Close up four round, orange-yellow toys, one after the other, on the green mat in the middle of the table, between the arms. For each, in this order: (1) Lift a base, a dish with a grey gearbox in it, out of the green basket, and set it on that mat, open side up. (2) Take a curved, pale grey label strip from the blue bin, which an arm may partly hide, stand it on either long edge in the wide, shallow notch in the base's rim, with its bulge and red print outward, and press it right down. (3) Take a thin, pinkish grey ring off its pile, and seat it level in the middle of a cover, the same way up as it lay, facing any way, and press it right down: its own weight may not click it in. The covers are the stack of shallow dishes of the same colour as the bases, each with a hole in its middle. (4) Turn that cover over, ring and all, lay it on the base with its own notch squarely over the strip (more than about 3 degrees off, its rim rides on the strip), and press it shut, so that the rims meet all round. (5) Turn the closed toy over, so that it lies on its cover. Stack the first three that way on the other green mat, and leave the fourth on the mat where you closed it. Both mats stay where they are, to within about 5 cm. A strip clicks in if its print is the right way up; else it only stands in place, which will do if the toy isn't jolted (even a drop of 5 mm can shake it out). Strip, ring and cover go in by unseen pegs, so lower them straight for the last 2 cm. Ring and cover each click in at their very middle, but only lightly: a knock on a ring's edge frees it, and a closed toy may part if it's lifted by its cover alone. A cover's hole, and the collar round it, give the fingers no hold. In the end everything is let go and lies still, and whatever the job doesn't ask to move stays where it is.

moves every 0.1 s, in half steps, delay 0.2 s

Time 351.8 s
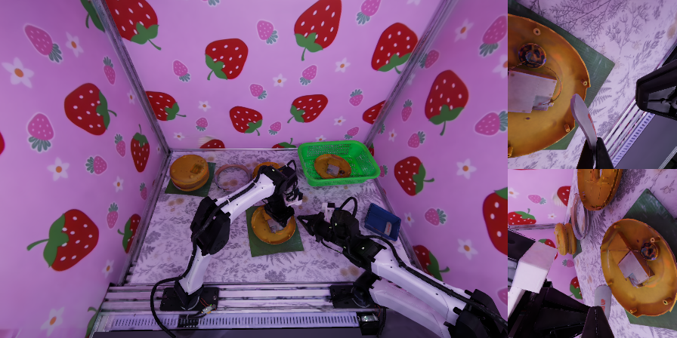C550 R542681342434542562533591474000 L529688336529591471557459429003

R551534476492476466500 L484516494533528505498
R548522479491470469500 L485518496534532507498
R547522478488462468500 L487524499537536510498
R540518487487454469500 L483534492538540516498
R529516492486446473500 L484534489537544519498
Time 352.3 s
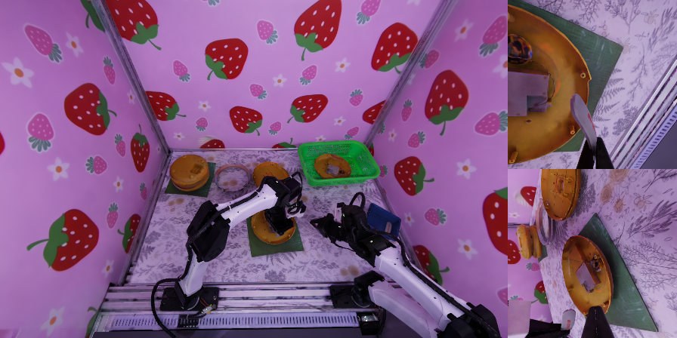C550 R558690343444562555557577471000 L526694331518596479544473414003

R505516496485438480500 L488532492537544521498
R489514500488434488500 L487530495536544524498
R475508507496434495500 L486520502528530519498
R465510511498434501500 L483512507518518512498
R457512512501436506500 L483508512512508508498
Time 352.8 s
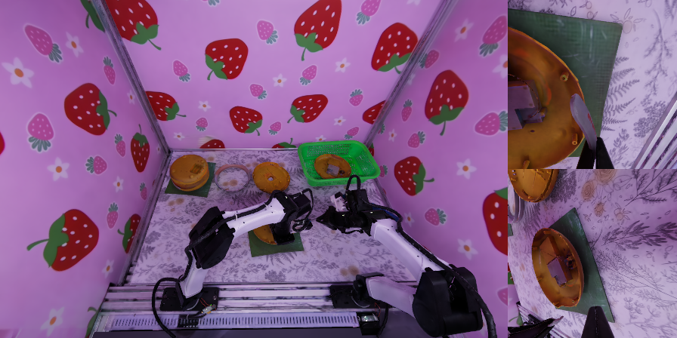C550 R564694347444576532576563483000 L526700326504600493521492402003

R451510512501438508500 L481508512509504507498
R445510509503440512500 L484506509507504506498
R436508504504440515500 L484506509507502506498
R430508500505440517500 L487502506504502505498
R427506497505442517500 L492498506
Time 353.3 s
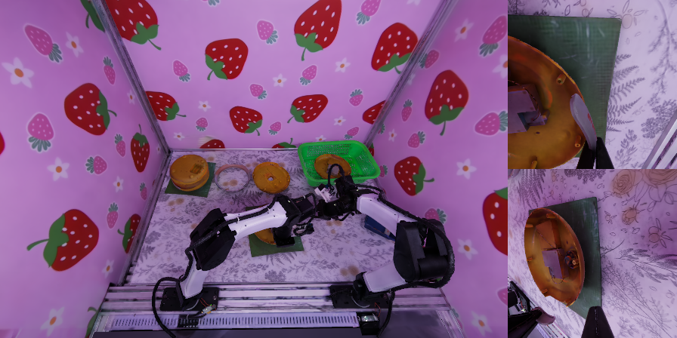C550 R558698353437577512578562508000 L526701326502600498515497401003

R422504496506444519500 L497496503
R420502495506444519500 L498496501
R415502495506444519500
R413504494503446518500
R413506494503448516500
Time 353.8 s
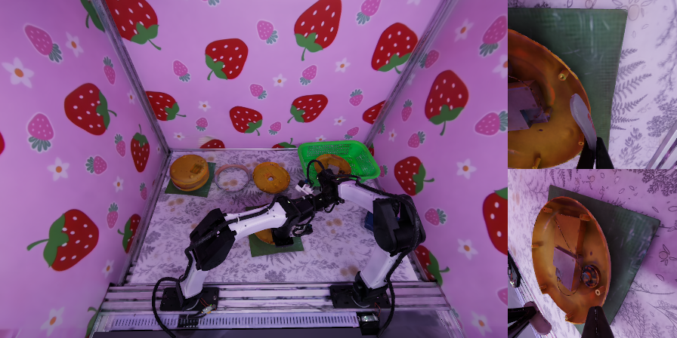C550 R544702358431572493563565543000 L525702326500600500514500401003

R420506491502454514500
R434506487498462512500
R449506483495470509500
R459506481494476507500
R465506480492480506500
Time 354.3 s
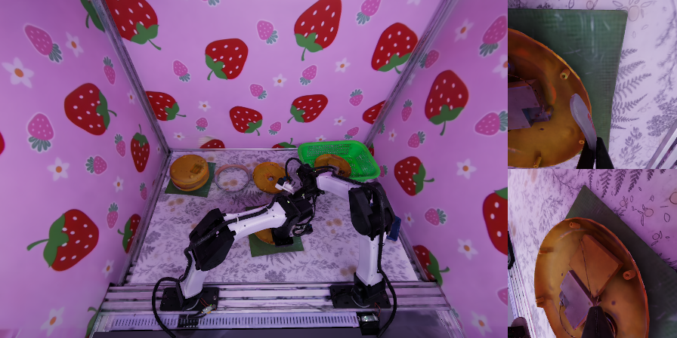C550 R528704362431570478543563565000 L524702327500600500514500401003

R469506479489484505500
R473504479489486505500
R477504477488488503500
R479504476488490503500
R478504479488490503500
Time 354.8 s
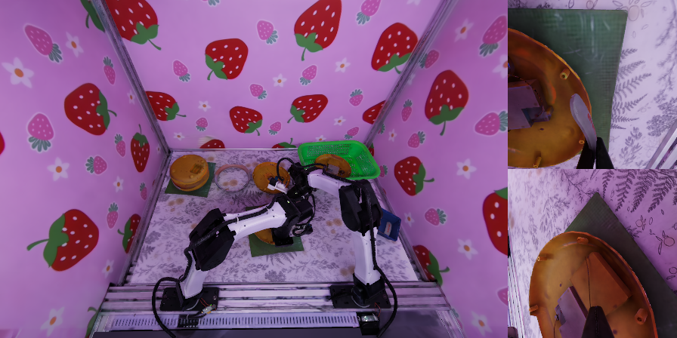C550 R522706363433570474535560572000 L524702327500600500514500401003

R480506478488490503500
R484504478486494502500
R490502476486496502500
R494500476485498500500
R495500478486498502500
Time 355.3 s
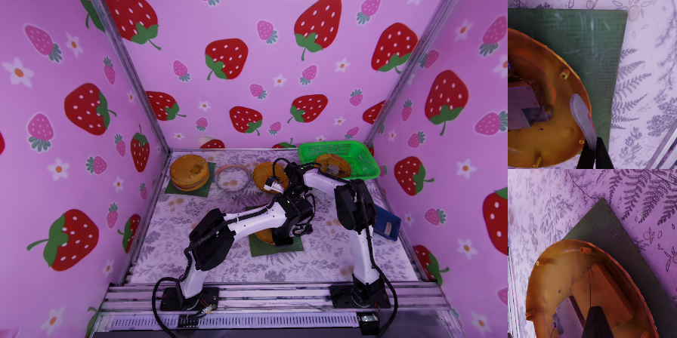C550 R519707364434570471531559574000 L524702327500600500514500401003

R495500478486498502500
R495500478486498502500
R496500480487498501500
R496498485490498502500
R498496490
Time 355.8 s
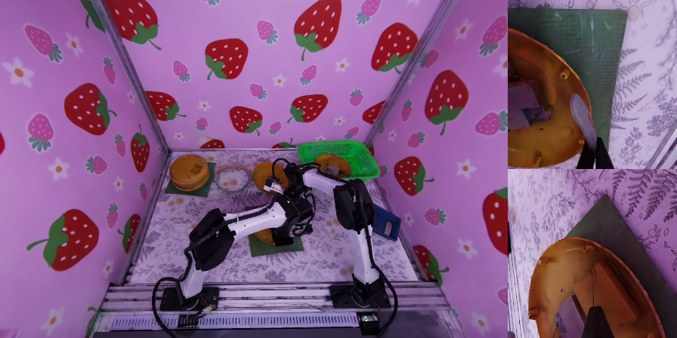C550 R519707363434569470530561573000 L524702327500600500514500401003

R498498496
hold
hold
hold
R498512501 L496508502
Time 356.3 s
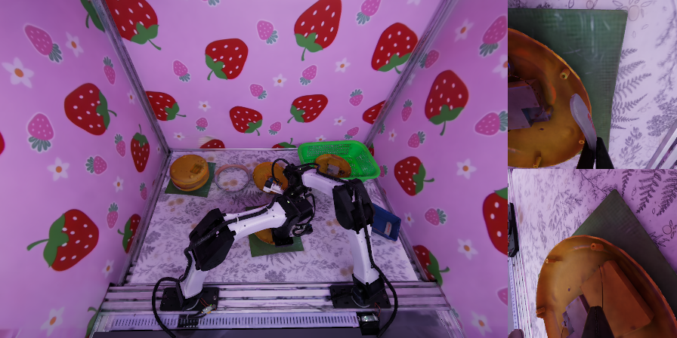C550 R518707361434567466529565570000 L524702327500600500514500401003

R496522500 L494516502
R496528500 L494522502498500501498
R497530499 L500522504
R499524498 L502520506
R501518497 L503524503
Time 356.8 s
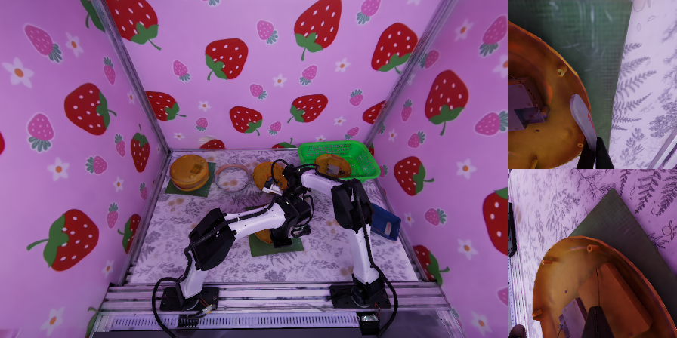C550 R518709361434567466529565571000 L523704326499600499515499401003

R501512497 L504526500
R501512497 L504526500
R502512495 L505522502
R502512495 L503526501
R502510495 L502528499
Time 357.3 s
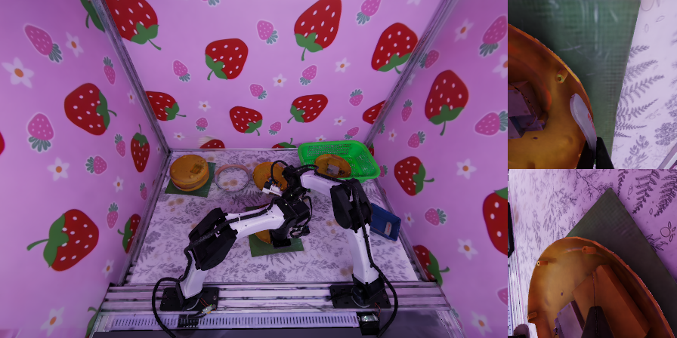C550 R518710361434567466529564571000 L523707327500600500515500401003

R504508498 L499528498
R506508498 L499524498
R506508499499500494500 L499522498
R506508499501500493500 L497520499498500505498
R506508499501498493500 L497520499496500506498
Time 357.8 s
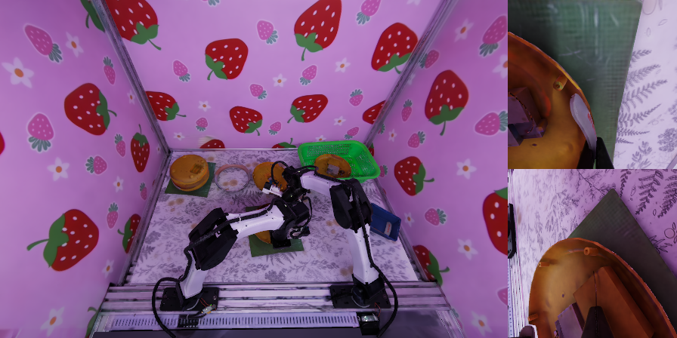C550 R517710361432565466527566570000 L524708327501600500514500401003

R506508499501498493500 L497520497496500506498
R504506498 L497518497498500505498
R504506498 L499516498
R504506498 L499512498
R504506498 L499510498
R504506498 L499510498
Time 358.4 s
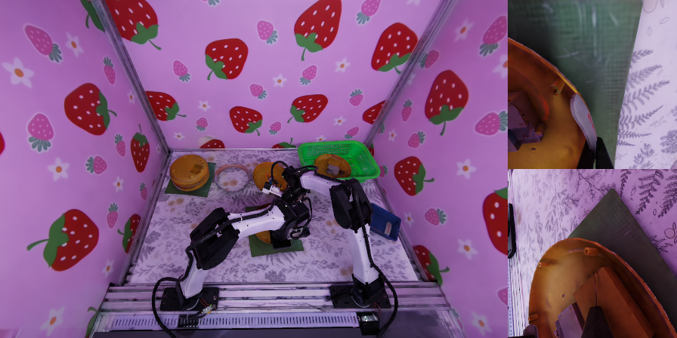C550 R517710361433565466528565570000 L524709327501600500513500401003

R504506500 L498510496
R504506498 L498510496
R504506498 L498510496
R504506500 L498510496
R504506498 L498510496
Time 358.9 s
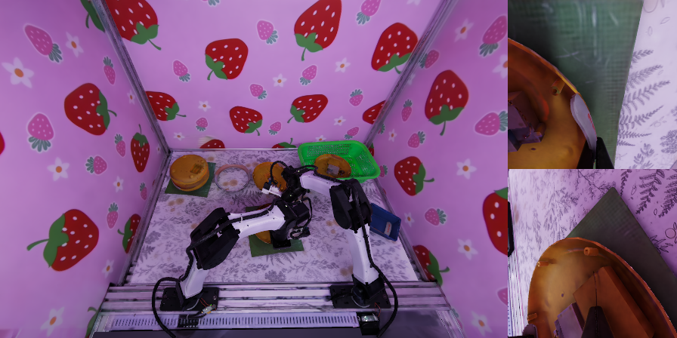C550 R517710361434567466528564571000 L524709327500600500513500401003

R504506498 L498510496
R504506498 L497510497
R504506500 L497510497
R504506500 L497504499
R504504498 L497500499
R502504499 L499500498499496503519
R502504499 L500500500499496503519
R502504499 L500500500498498501514
R502504499 L503488501
R502504499 L503480503
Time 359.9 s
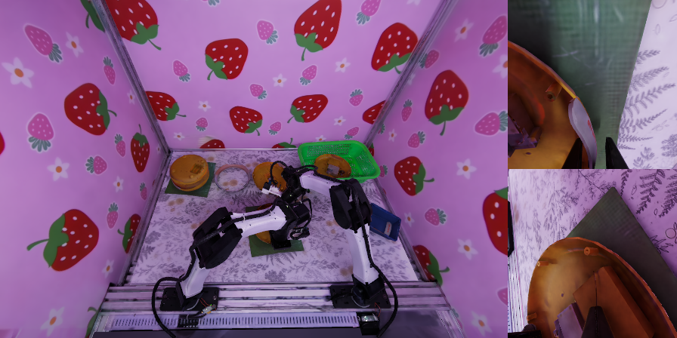C550 R517710361434567465528564571000 L523712327498600498515499401020

R502504499 L503480503
R502482499 L503460503
R501458497 L503440503
R509442501502500499526 L499428507504496494500
R511426506506498504526 L494424511503492492500
R524420516517492510518 L477432518502478490500
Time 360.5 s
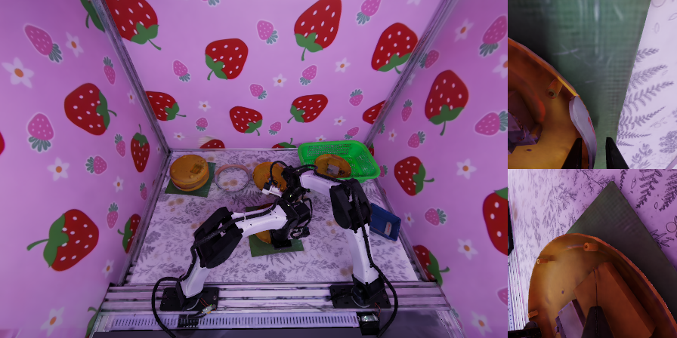C550 R518710360436568465529565571000 L523710327497600498515498401021

R540422528529488512500 L469440529503466488500
R552414534535484515500 L462448534504456485500
R554406535539482520500 L459458531504450483500
R548394536543480525500 L460466528502450484500
R543386534547480528500 L464470528504448483500
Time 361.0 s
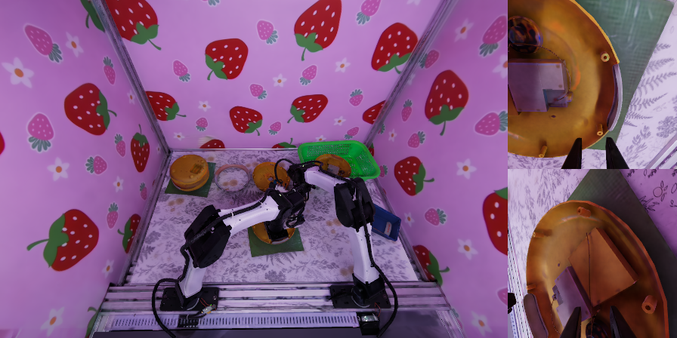C550 R528708361443573462529561574025 L518701333501600499533499405021

R535386531549480529500 L470472532505448481500
R527390528549482529500 L470472532507448482500
R515398520547480528500 L471472534507448482500
R506406513544480527500 L474474535509448481500
R495414504541478524500 L475476537509448481500
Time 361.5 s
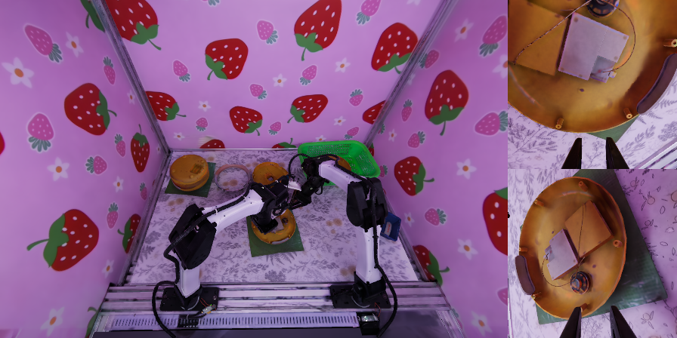C550 R540702365444577468519549585025 L509699338505600501559497420021

R489416500540478522500 L473478538510446483500
R481416497541478519500 L474478540510446483500
R476418495541478519500 L474480542511446484500
R470420496541478519500 L474480542511446484500
R462422497541476519500 L475482543513446486500
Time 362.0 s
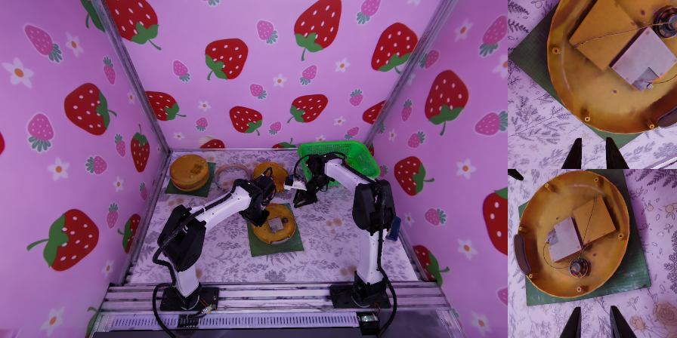C550 R544697365447581474505533594025 L501698345510599506585495447021

R455426497541476519500 L473482542513446486500
R455426497541476519500 L470484546513446486500
R454426498541476519500 L469484550514446487500
R454426498541476519500 L468486551514446487500
R451428497540474518500 L468486551512446488500
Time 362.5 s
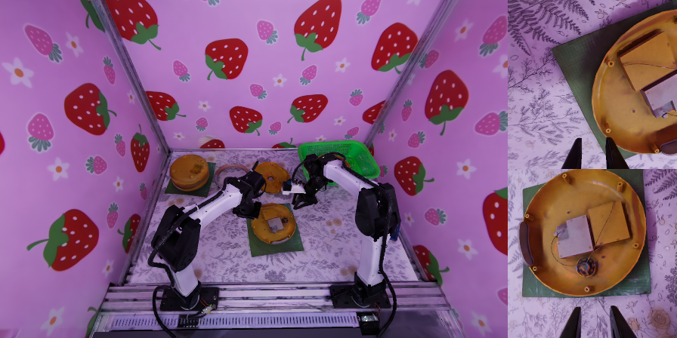C550 R542695361452585477490521597025 L495698352512599512597491478021

R453430496540474518500 L467488549512446488500
R450430495538474518500 L468490551512444488500
R452430495538476518500 L468494551513446490500
R450430495538476518500 L468496551510446489500
R449432494538474518500 L466500552509446490500
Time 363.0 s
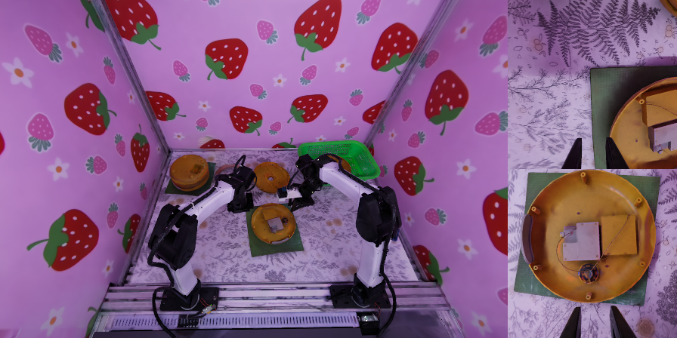C550 R538693358459589481473508596025 L488698360512597519598485512021

R449432494537474519500 L466504552507444491500
R449432494537474519500 L468510551507444491500
R450432495537474519500 L469508555507444491500
R449432494535474520500 L471504558508446488500
R449432494535474520500 L470500563510444487500
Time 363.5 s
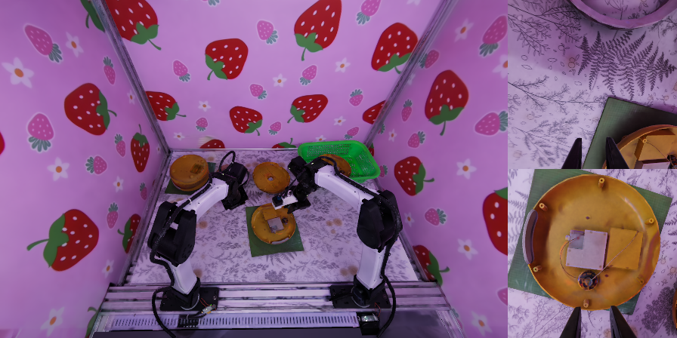C550 R534692355466593486457498590025 L481700367510597523587480544021

R449434492535474520500 L473498564510446487500
R450434491535474520500 L476496565510446487500
R449432492535474520500 L476498565510446487500
R449432494535474520500 L476498565510444487500
R449432494533474521500 L475498563510444487500
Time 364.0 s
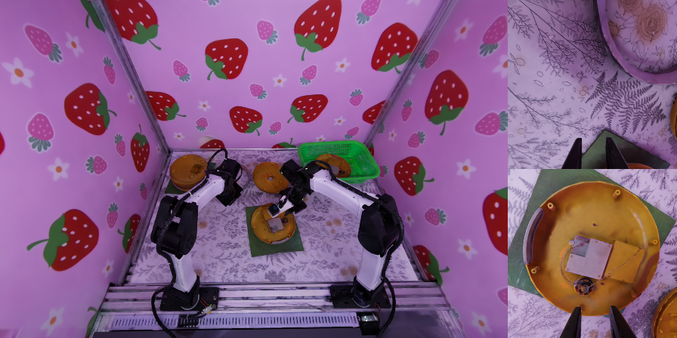C550 R530692353471595492444490582025 L476702375508596526569476569021

R449434492533474521500 L475498563510444487500
R449434492532474519500 L473498564510446487500
R450432491531474521500 L474500561510448487500
R451432493529476522500 L476500556510454487500
R456432495526480524500 L479498548509460490500
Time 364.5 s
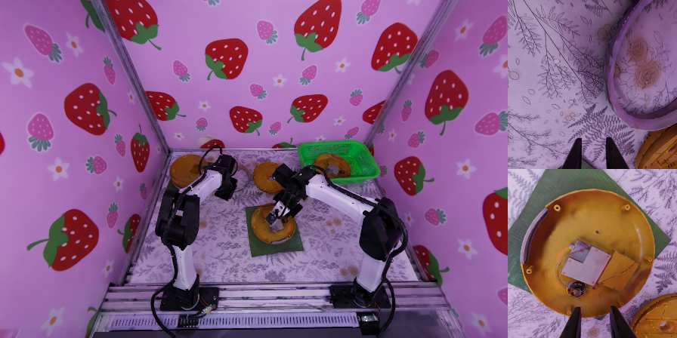C550 R526691350477597501429483568025 L471704385507595529536471588021

R460434498520486526500 L487494536508472494500
R459434496519486524500 L495492528509484496500
R456434493521484524500 L498490520508492499500
R452432490522482525500 L497490519507496501500
R451430488522482525500 L496492517507498501500
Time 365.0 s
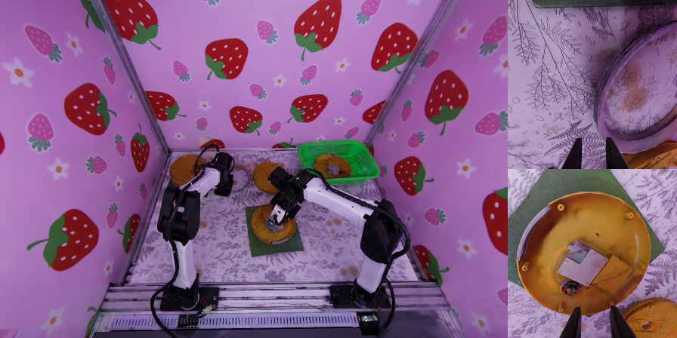C550 R524691349480598506421481558025 L468706390506595531517468593021

R454430489522482525500 L496492517507498501500
R454430489522482525500 L497494514505498502500
R457434492518486527500 L496494511
R463436496514490529500 L497496508
R467436499510494528500
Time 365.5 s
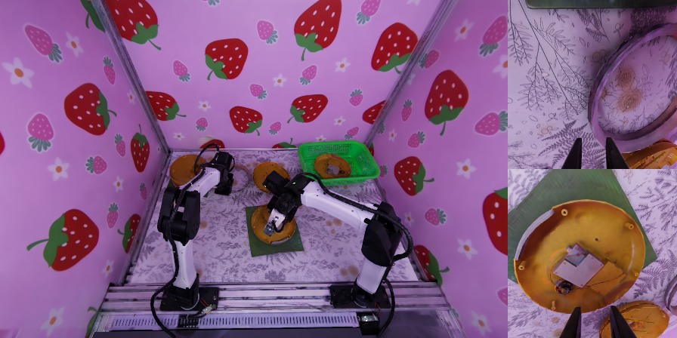C550 R521690347482598511415479548025 L468705391506594533516466593021

R466436497508496529500
R464436498509496531500
R464434498509496531500
R467440495506496528500
R473456492503496523500
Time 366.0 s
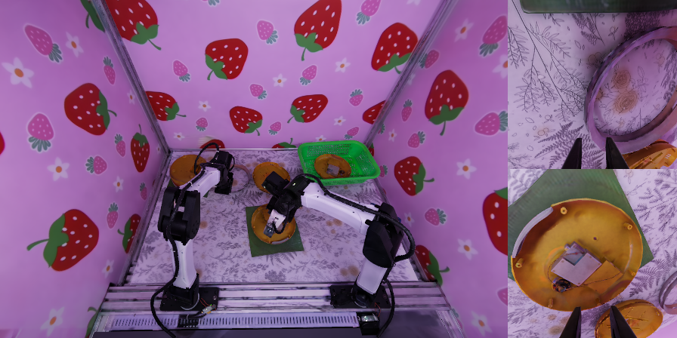C550 R520688347481597514414476546025 L468704392505594534515465593021

R480478493499498513500
R488492497499498507500
R493498499
hold
hold
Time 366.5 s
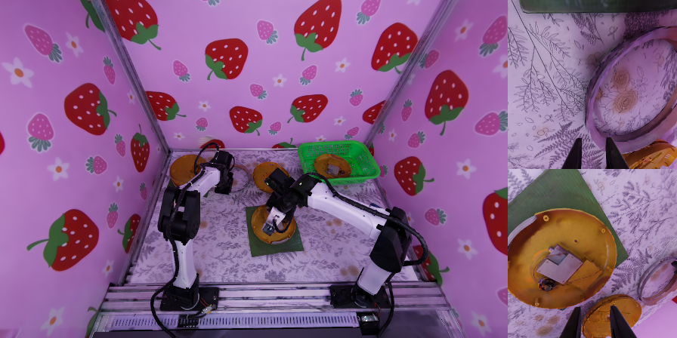C550 R517682346470594516416466543025 L468704392505594534515465593021

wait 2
L505514502500496500500
L507524506498490501500
L510528509498488501500
L510526509500490500500
L511516510503494501500
L513508510
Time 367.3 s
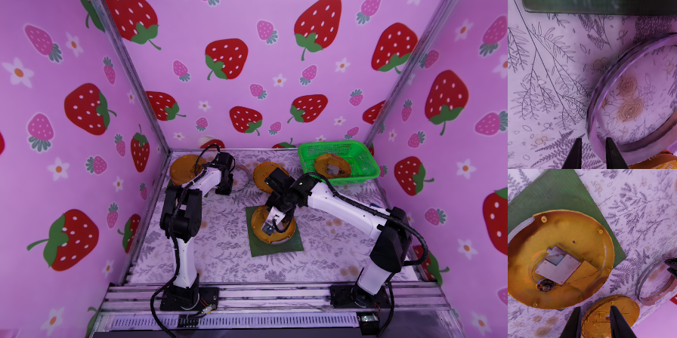C550 R516682346470594516417466543025 L467708393503595532512468594021

L513510510
L512514508
L512512508
L511508506
L512506503502500499500
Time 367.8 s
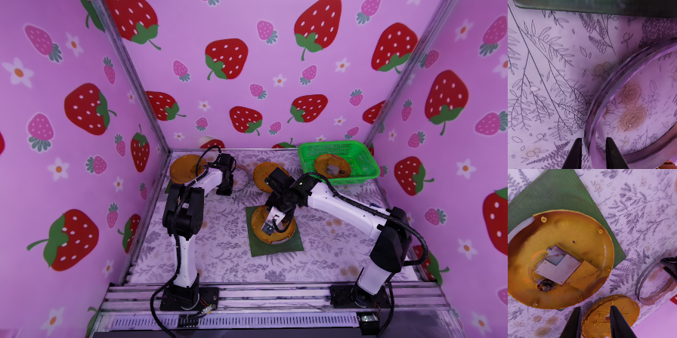C550 R516682346469594516417466543025 L467711394502594533509467594021

L512504502
L512504502
L512504502
L512502502
L511502500
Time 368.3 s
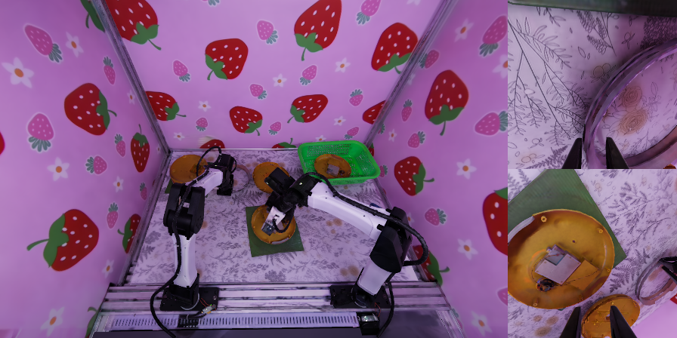C550 R516682346470594516417466543025 L467712395502594533509467594021

L511500500
L511500500
L509500501
L506500499
hold
hold
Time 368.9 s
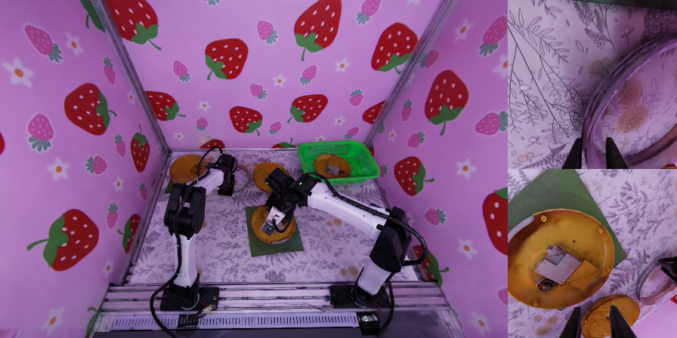C550 R516682346470594516417466543025 L469712395502594534509466594021

hold
L500502500500498500485
L499502498500498500485
L499502498500500500493
hold
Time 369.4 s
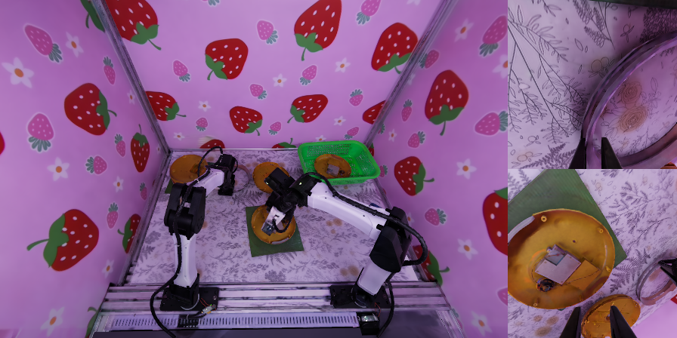C550 R516682346470594516417466543025 L469712395502594534509466594008

hold
hold
hold
hold
hold
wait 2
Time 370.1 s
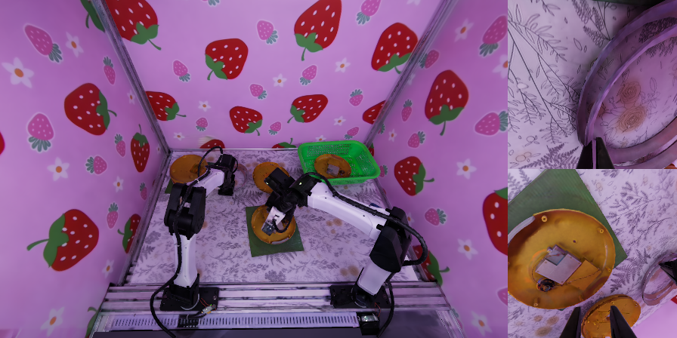C550 R516682346470594516417466543025 L469712395502594534509466594003

L498502496
L500502496
L498502496
L498502496
L500502496
L498502496
L498502496
L498502496
L500474496
L500446496
L501428491498506501500
L504412489503514501500
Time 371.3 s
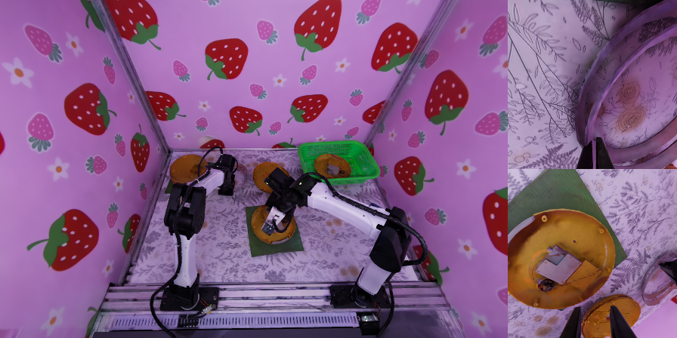C550 R516682346470594516417466543025 L469712395502594534509466594003

L508414483504528500500
L512418477507540497500
L519426472509550496500
L520436465507556497500
L520448456506558498500
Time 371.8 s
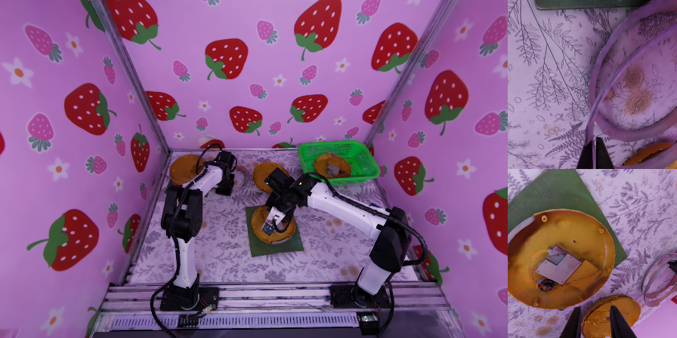C550 R516682346470594516417466543025 L469705389503596528521472594003

L520452456506560498500
L521454454505560496500
L522452456504560494500
L521454458504560494500
L521456458503562492500
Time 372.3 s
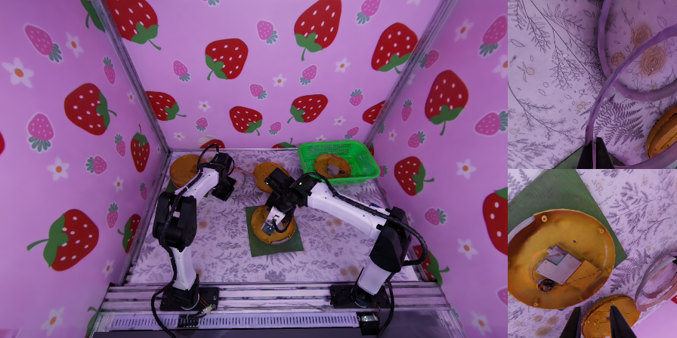C550 R516682346470594516417466543025 L471701379512597522551475582003

L519460457502562490500
L517460458504560489500
L512460458503560488500
L509458461505558487500
L508458464507558486500
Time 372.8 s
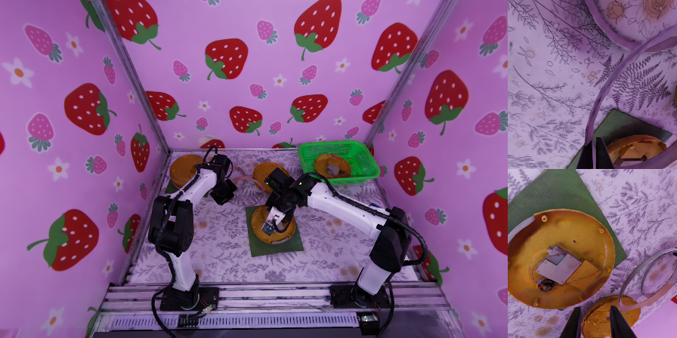C550 R516682346470594516417466543025 L473698370521597512576476560003

L508458464509558485500
L509460466512556486500
L508462468514550487500
L507464475515544489500
L505466487513530490500
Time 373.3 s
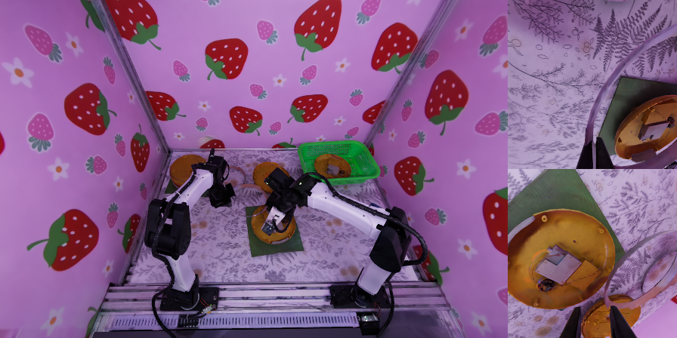C550 R516682346470594516417466543025 L474695362529596502591472532003

L506466493514524492500
L506468493514522492500
L507468491514524492500
L506466489514526492500
L508468492514522492500
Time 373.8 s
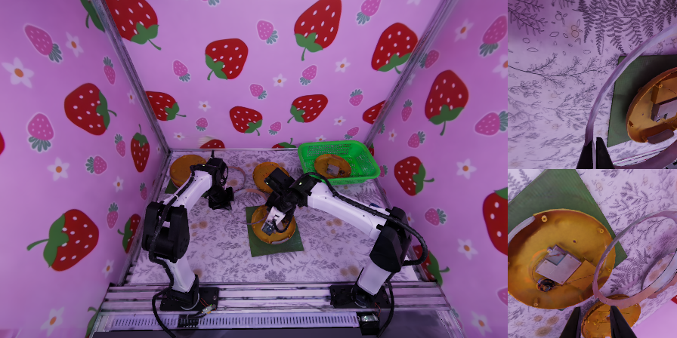C550 R516682346470594516417466543025 L474694358530595499595470513003

L509470496511516491500
L509472501511510491500
L508472503509506492500
L509474505509502492500
L509472507509502492500
